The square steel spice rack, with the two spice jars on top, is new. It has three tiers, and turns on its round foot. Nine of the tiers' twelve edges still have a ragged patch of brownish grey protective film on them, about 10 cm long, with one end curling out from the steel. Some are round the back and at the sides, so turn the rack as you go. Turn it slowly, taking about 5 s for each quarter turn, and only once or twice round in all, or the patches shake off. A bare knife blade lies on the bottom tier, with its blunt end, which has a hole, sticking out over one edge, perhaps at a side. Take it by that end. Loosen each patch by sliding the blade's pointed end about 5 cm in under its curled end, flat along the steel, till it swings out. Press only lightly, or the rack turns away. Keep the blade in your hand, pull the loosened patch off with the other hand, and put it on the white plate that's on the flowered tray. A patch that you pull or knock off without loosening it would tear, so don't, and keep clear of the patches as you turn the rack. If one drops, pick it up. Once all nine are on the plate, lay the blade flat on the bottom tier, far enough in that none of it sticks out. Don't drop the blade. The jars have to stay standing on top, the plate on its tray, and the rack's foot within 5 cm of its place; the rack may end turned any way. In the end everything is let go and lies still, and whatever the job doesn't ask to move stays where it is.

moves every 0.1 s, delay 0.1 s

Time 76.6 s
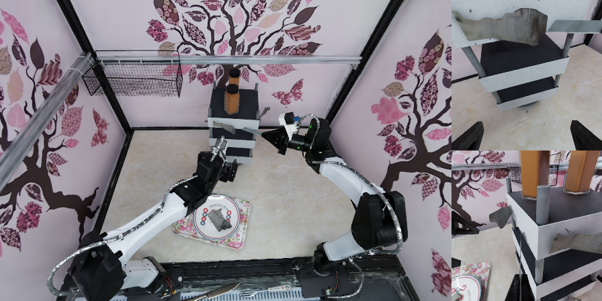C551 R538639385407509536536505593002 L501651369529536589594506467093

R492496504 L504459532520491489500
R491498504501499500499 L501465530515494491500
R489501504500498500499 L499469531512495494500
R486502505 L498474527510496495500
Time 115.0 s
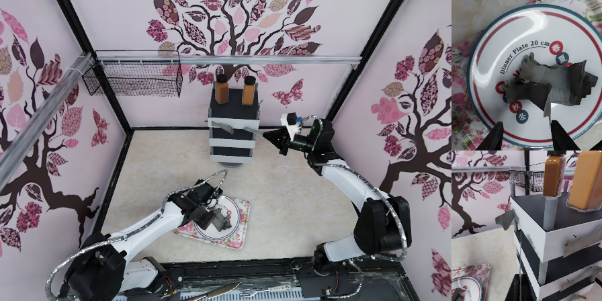C551 R540637383407508537537503593002 L485701328522595523574500432060

L501500500500501500524
L501500500500501500508
hold
hold
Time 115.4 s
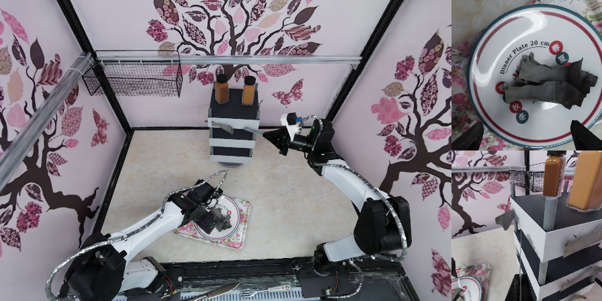C551 R540637383407508537537503593002 L485701328522595523573500432093

hold
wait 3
L499485500500499499500
L499470500
L499456501502499499500
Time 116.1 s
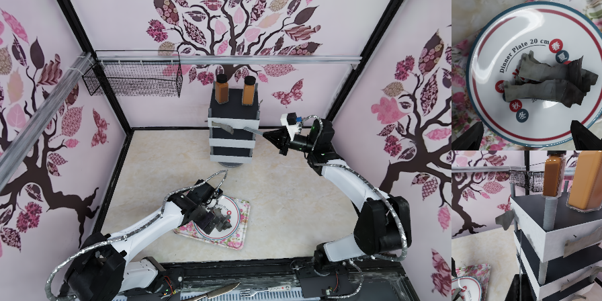C551 R540637383407508537537503593002 L485700328521595522573500432093

L504450510507497496500
L504455515510495494500
L504461519512493494500
L506462525515491492500
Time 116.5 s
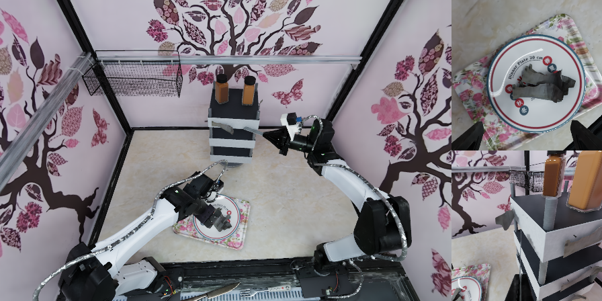C551 R540637383407508537537503593002 L487686331526592529573501432093

L508459532518489490500
L509465529516490490500
L511463533518490489500
L513460537520489488500
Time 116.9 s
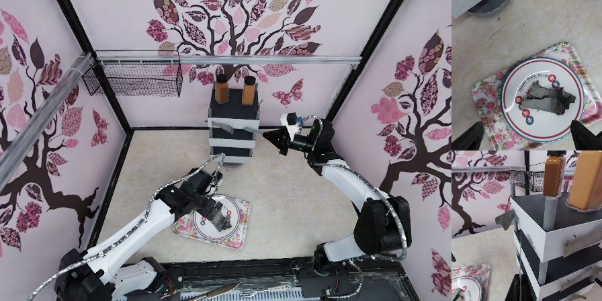C551 R540637383407508537537503593002 L488679336528586542578505438093

L515456542523488486500
L516452546525487485500
L516450547526487485500
L517448546526487484500
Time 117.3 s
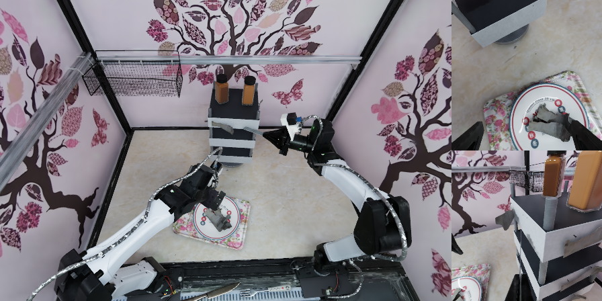C551 R540637383407508537537503593002 L491671346530575558584508446093

L518447546527487484500
L518446545527487484500
L513455534521490486500
R498502504 L512453534522490486500
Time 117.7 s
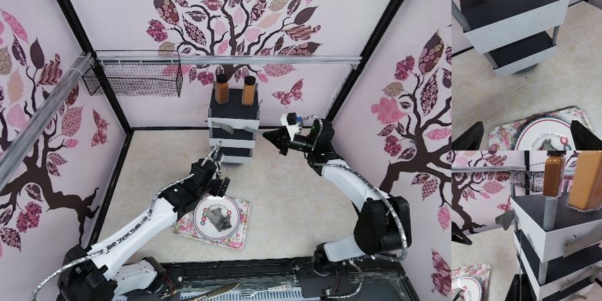C551 R540637383407508537537503593002 L494662357530559575590510457093

R496505508498500499499 L512450535523490485500
R496504508 L511457529519492487500
R494499507500499500499 L512455530520491486500
R492497506 L513450531522491485500
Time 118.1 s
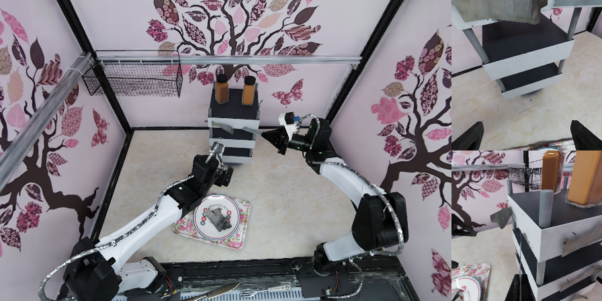C551 R539639385407509536537505593002 L497655365528544585593509464093

R488496506501498500499 L515448539524490484500
R487495506502497500499 L515449543524490484500
R491495505 L511456532519493486500
R491497505501499500499 L507460531516495488500
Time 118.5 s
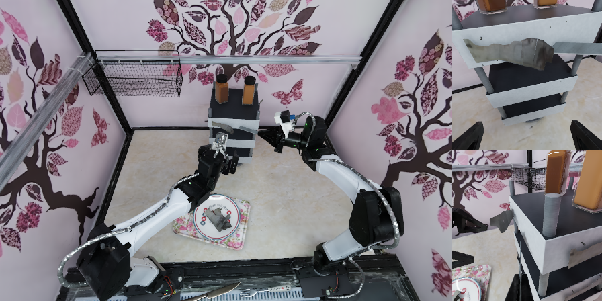C551 R535638386406509533533504594002 L501648375525528593596506473093

R489498505501499500499 L505463531513497490500
R486499506501498500499 L504469527510497492500
R485499506501498500499 L502478517507498494500
R485499505501497500499 L502483507506500495500
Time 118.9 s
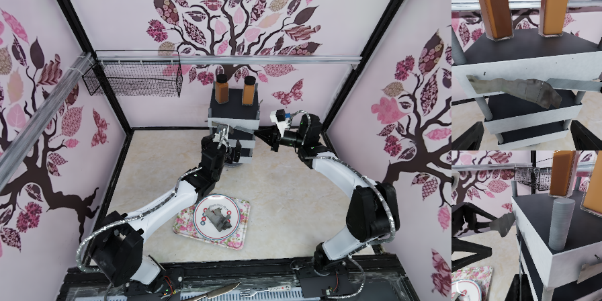C551 R531639387405509530530505595002 L503642382523519595597503476093

R484497504501497500499 L502484505505500496500
R484496503501497500499 L502484505505500496500
R483495502502497500499 L502485505505500496500
R486493499502497500499 L502487504504500496500
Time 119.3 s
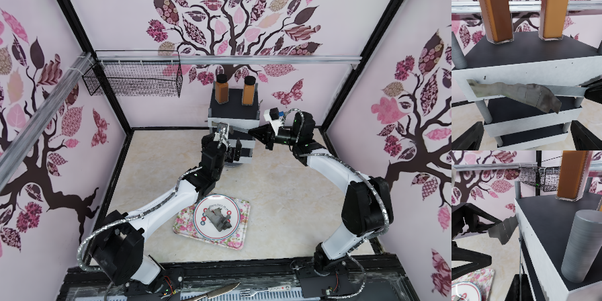C551 R526638388404509526526504596002 L503640383523517596597502476093

R489491496502498500499 L501492503503500498500
R494492496 L500497502
R497493495502500500499
R500493493
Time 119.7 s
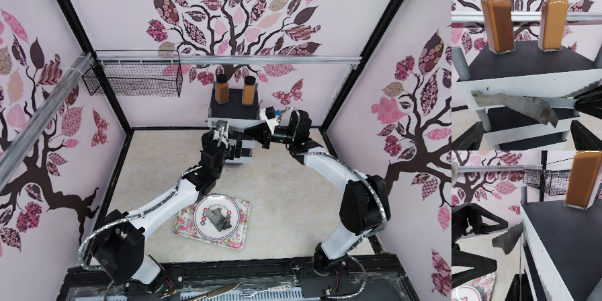C551 R522637387403508523523503597002 L503638384523513596597500477093

R500491491502500500499
R501491491
R500494490
R499498490501499500499
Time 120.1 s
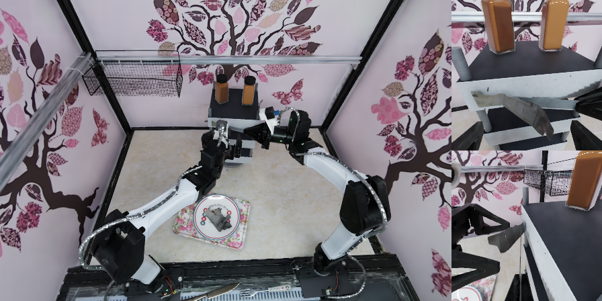C551 R522636387403508523523503597002 L503638384523513596597500477093

R498501490
R499502491
R500499493
R501497494
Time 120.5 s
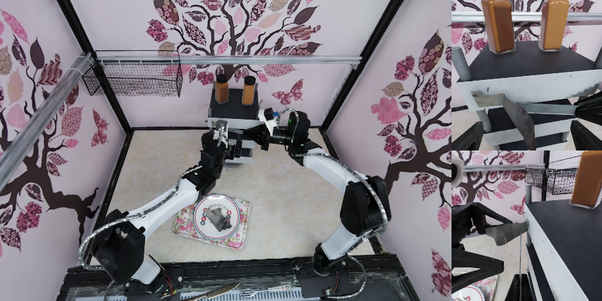C551 R521637386403508522522504597002 L503638384523513596597500477093

R501496494
R501496494
R501496494
R501496495
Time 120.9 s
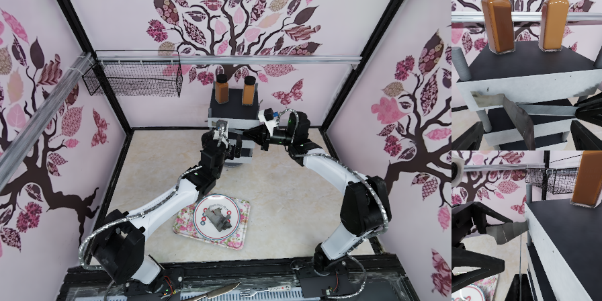C551 R521638385403508522522504597002 L503638384523513596597500477093

R501496497
R501498499
hold
hold
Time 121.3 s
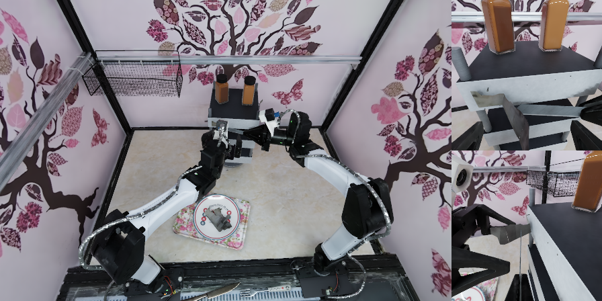C551 R521636384403508522522502597002 L503638384523513596597500477093

hold
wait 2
L495497499500500499460
L491493498501500499460
L486493499501500499460
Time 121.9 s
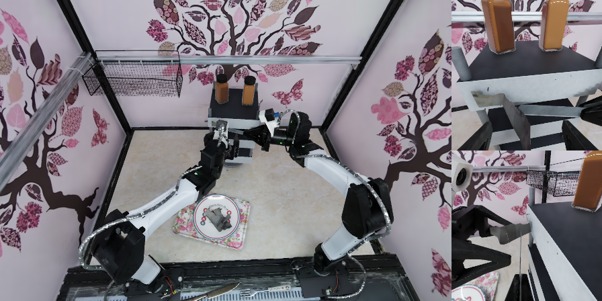C551 R521636384403508522522502597002 L503638384523513596597500477064

L485493498501501499460
L484494497501501499460
L485497496501501499476
L490501495500501500493
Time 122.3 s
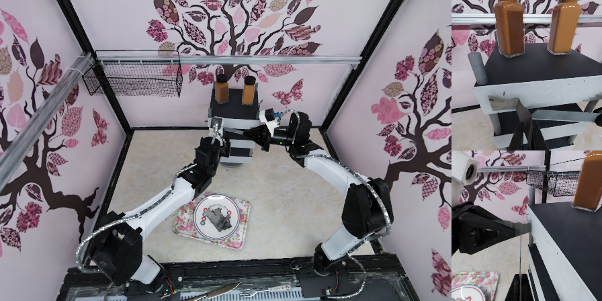C551 R521636384403508522522502597002 L499636386522513597597500477007

L492503495500501500495
R514498497 L494503495500500500495
R529495493 L494502494500500500495
R539493489501500500499 L495502493
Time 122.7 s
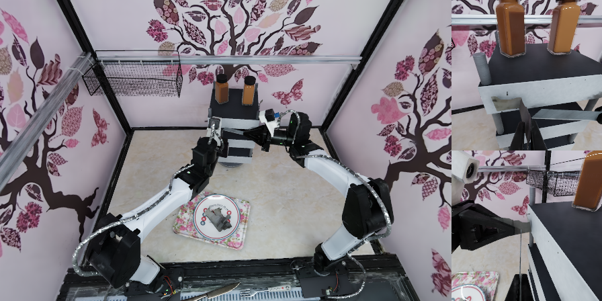C551 R522636384403508522523502597002 L498636385524512596597500476006

R546493489 L494503486
R543496488 L495503479498500500495
R541502488498497500499 L496505474497501501495
R540504488497497499499 L497508470493503503495
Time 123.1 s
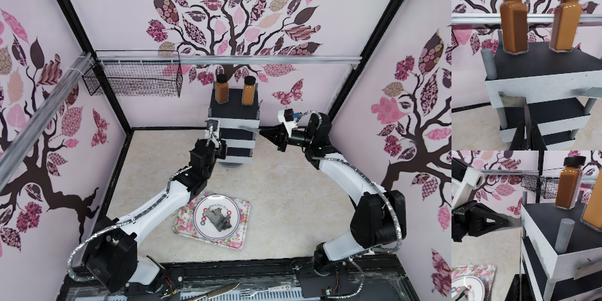C551 R537633382404506527527499596002 L496637383523513596597500476006

R541503487496497500499 L497513467489504505495
R540501487497497500499 L497519466486505506495
R528502488496497500499 L497528463482507508495
R516505490496496500499 L497536459479509510495
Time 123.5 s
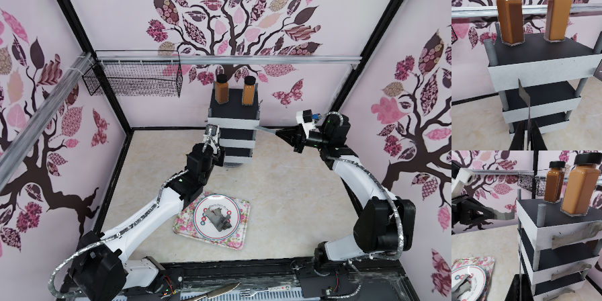C551 R552632381405507529529499596002 L495637375526521594596503473006

R505505493496496501499 L498532468482507508495
R503502493497496501499 L497534467482508508495
R505501495497497501499 L495538465480509508495
R504501496497497501499 L496529471485508506495
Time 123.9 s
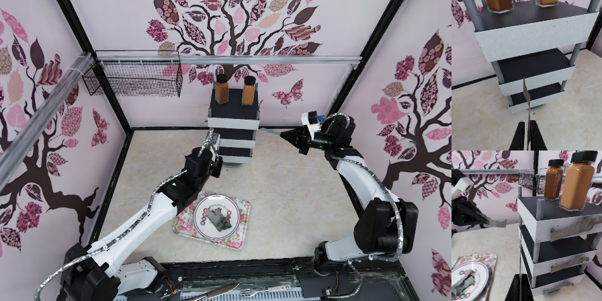C551 R555633379404507528528500596002 L494645366529539587594507466006

R506501496497498501499 L494531469484508506495
R506500496498498501499 L493536468482508508495
R505499496 L494533473485507507495
R506499496498498501499 L493537471484508508495
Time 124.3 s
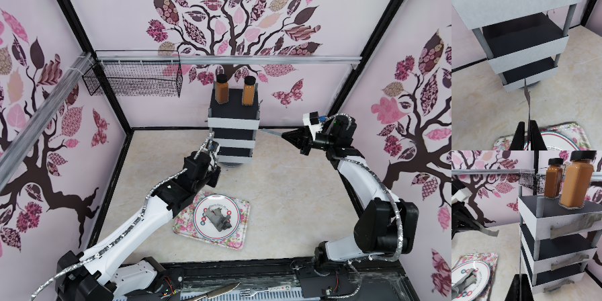C551 R556634379404507528528501596002 L493653358532553578590507458006

R506499496498498501499 L491539469482508509495
R506499496498498500499 L491533473485507508495
R506498496498498500499 L490535472484507508495
R506497496498498501499 L489539470482508509495
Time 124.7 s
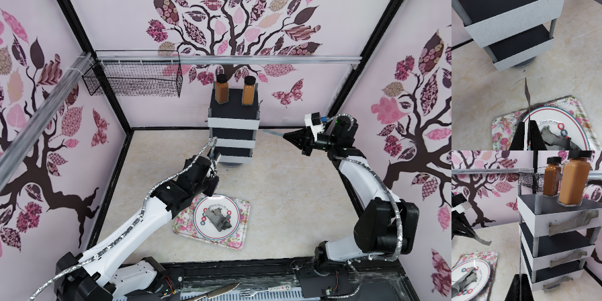C551 R558635379404508528528502596002 L491662352532567567587507451006

R505495497 L490535473484507508495
R506494496 L490537470483508509495
R506494496 L489540468481508510495
R506494496 L490536472483507508495
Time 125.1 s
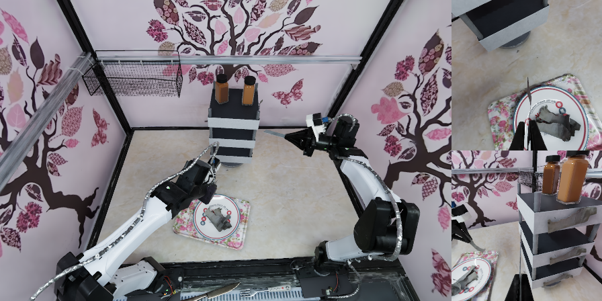C551 R559635379404508528529503596002 L489670345531578555583507444006

R506493496 L488539470482507509495
R506492496 L487541467480508510495
R505492497 L490533472484506508495
R505493497 L493537473484506508495
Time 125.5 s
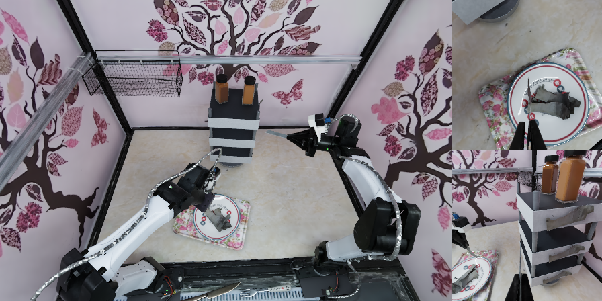C551 R561635378404508528529503596002 L486679339527587540578504438006

R505493496 L496539474485506507495
R506493497 L498542473485506507495
R504494497 L498532478489504505495
R503494497 L503525483493503502495
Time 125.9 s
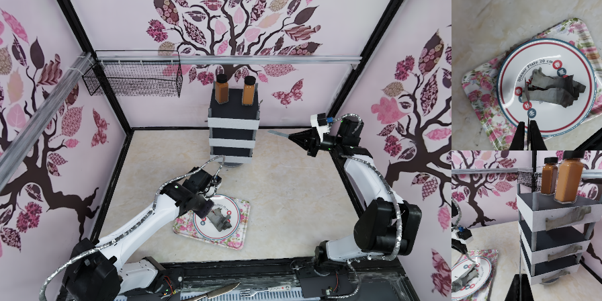C551 R562634378405508529529502596002 L485689334522593528575502434006

R503495497 L507521488496502501495
R503495498 L509522491497501500495
R504494498 L508521493
R503495498 L506518494
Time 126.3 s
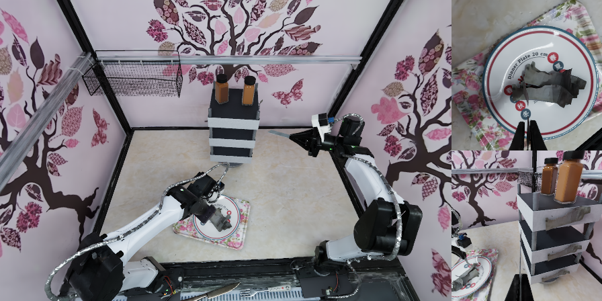C551 R563634378404508528529502596002 L487694331522595524573501431006

R503495498 L506515495
R502495498 L505514494
R502495499 L504514494
R502495499 L503515494
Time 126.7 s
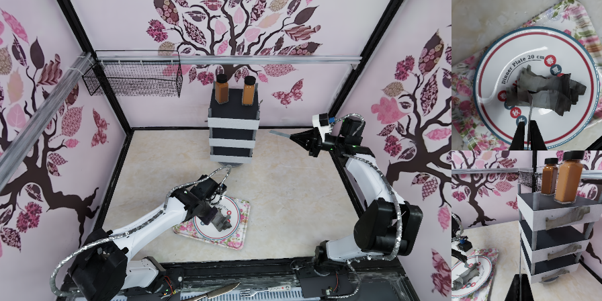C551 R563634377404508528529502596002 L489697331523594524573500431006

R503494499 L502514494
R502497499 L500511495
L499508495
R500503500 L498507494
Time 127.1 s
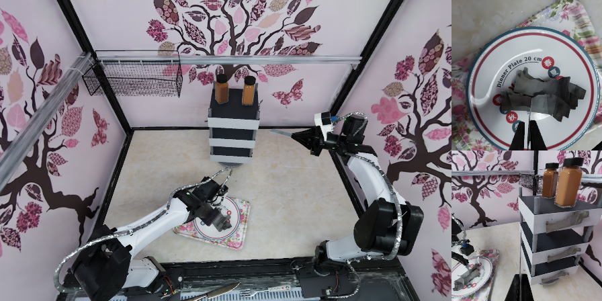C551 R564632377404507527527501596002 L490699331523594524573500431006

R500502501 L497507494
R501502501 L497508493
L497507494
L498504496
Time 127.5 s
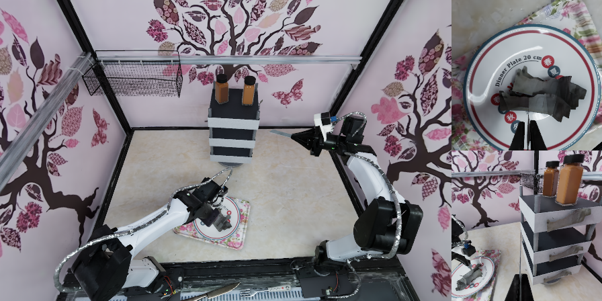C551 R564633377404507526527503596002 L490700330523594523573499432006

L499501499
hold
hold
hold
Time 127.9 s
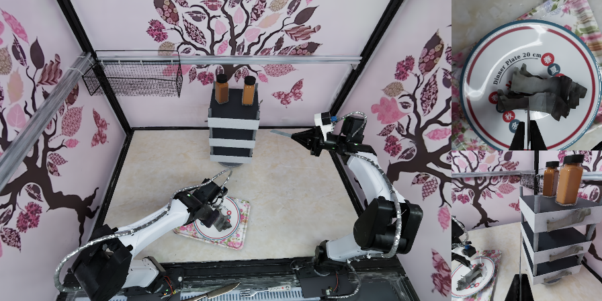C551 R564633377404507526526504596002 L490701329523595523574499432006

hold
L499501499500501501540
L499500499500501501540
L499500499500501501531
L500500500500501500507
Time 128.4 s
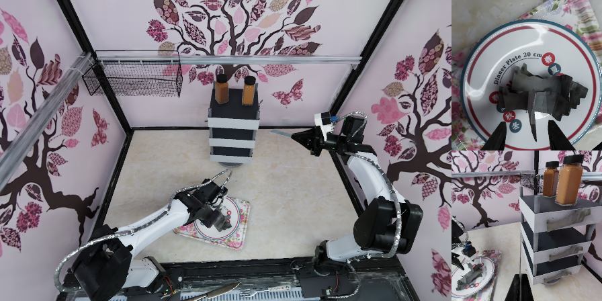C551 R564632377404507526526503596002 L490701329522595523574499432046

hold
hold
hold
hold
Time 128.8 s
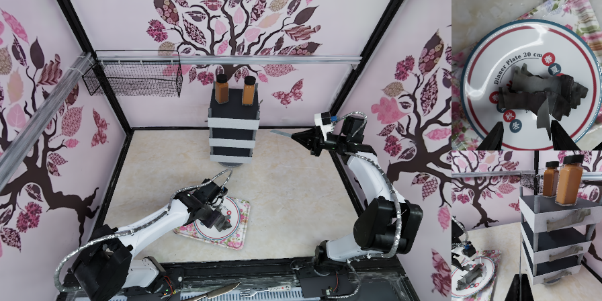C551 R564632377404507526526503596002 L490701329522595523574499432050

hold
hold
L499480501500499501500
L499461502501497501500
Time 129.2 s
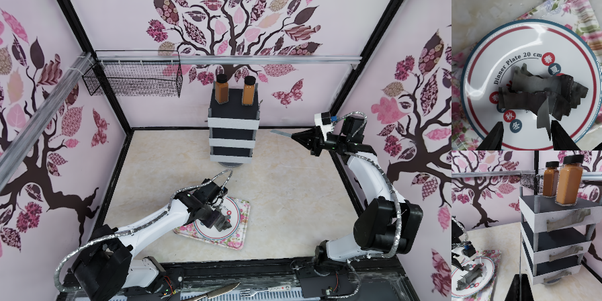C551 R564632377404507526526503596002 L490701329522595523573500432050

L509455514507492499500
L517458525514487497500
L513475520512488498500
L515483524514485498500
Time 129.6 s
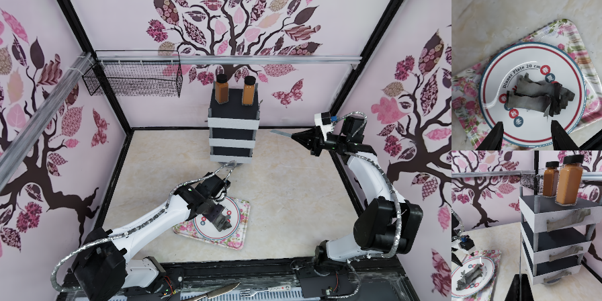C551 R564632377404507526526503596002 L493690332521593529576503435050

L519486532517483496500
L526485538521481495500
L528482542524480493500
L529479544526479492500
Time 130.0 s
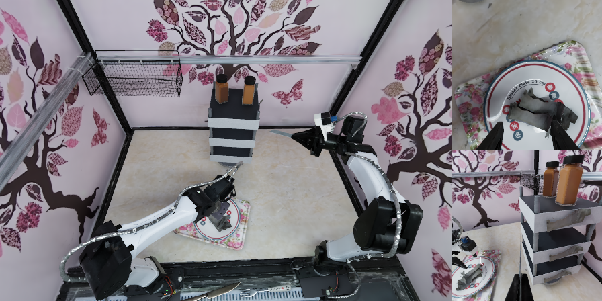C551 R564632377404507526526503596002 L497691338515589542583512445050

L529478545527478491500
L529477545527478491500
L529476544527478490500
L528475543527478490500
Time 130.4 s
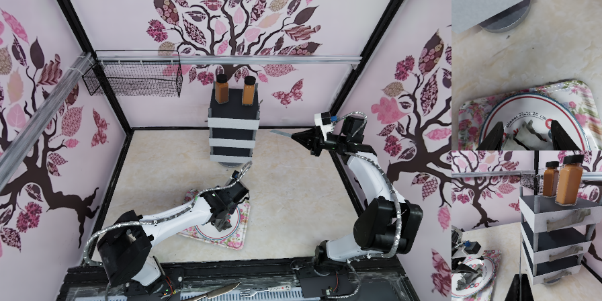C551 R564632377404507526526503596002 L505690347509579561590520461050

L527475542528478490500
L526475540528479490500
L525475539528479491500
L524475538527479491500
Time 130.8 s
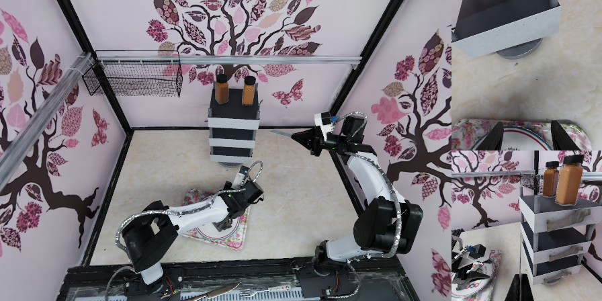C551 R564632377404507526526503596002 L514689357500563577595524481050

L525474537527479491500
L523476535527479491500
L522477533527480491500
L522478532527480491500
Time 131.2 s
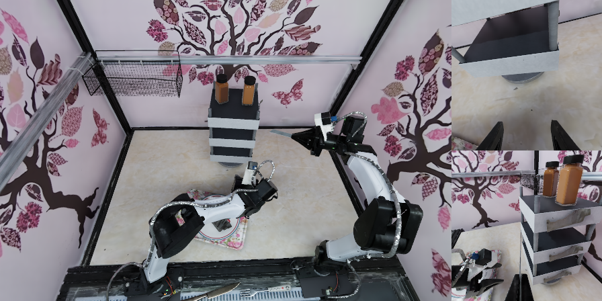C551 R564632377404507526526503596002 L522687368488546588597522502050

L522478531527480492500
L522477532527480491500
L521477532526480492500
L512480533522483492500
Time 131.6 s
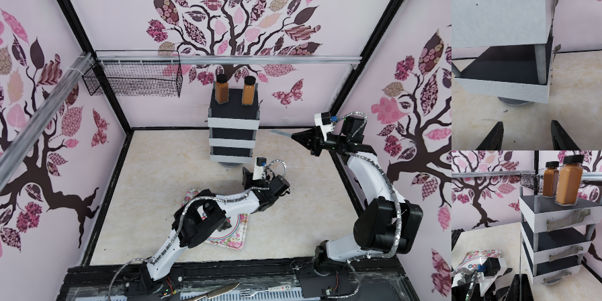C551 R564632377404507526526503596002 L531685378475526593597515521050

L503482532518486494500
L496485529514489496500
L493486524510491496500
L492487521507494496500
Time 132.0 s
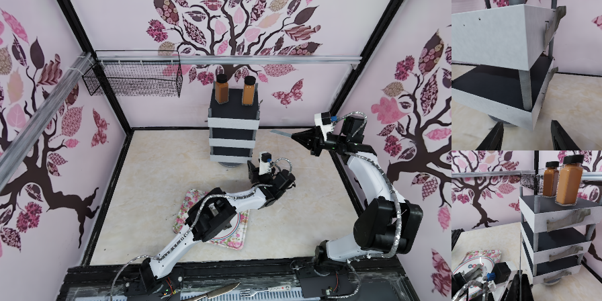C551 R564632377404507526526503596002 L535683387467513593594507532050

L493488516505496497500
L494489515505497497500
L495492514504497497500
L495494514503498497500
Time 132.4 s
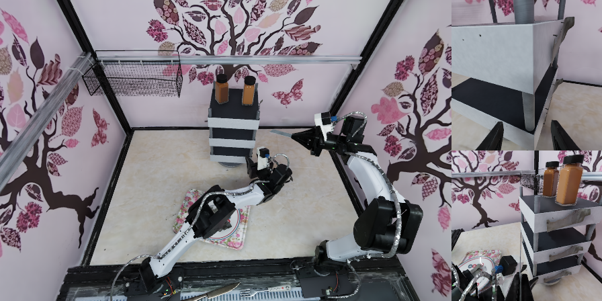C551 R564632377404507526526503596002 L533680391464510593593505535050

L496495513503498497500
L496496513502499498500
L497496513502499497500
L499497511502500497500
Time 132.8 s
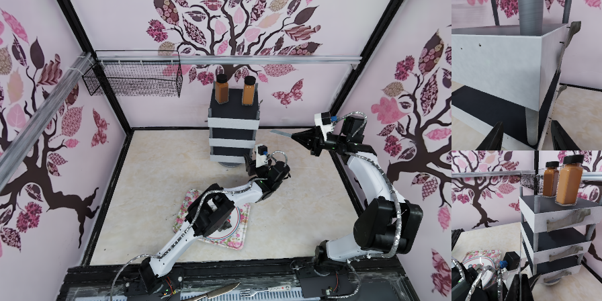C551 R564632377404507526526503596002 L531679394463510592593504537050

L500498509502500497500
L501499506
L502499505
L502499505
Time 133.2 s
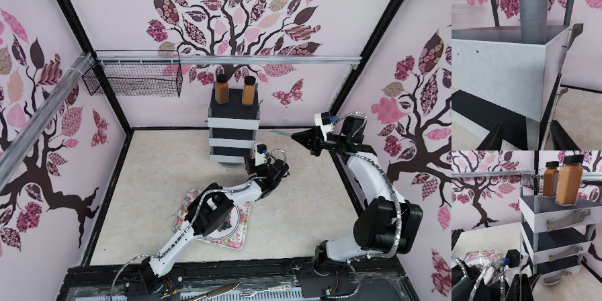C551 R564632377404507526526503596002 L530679395463510592593503537050

L501499505
L500499503
L499499502
hold
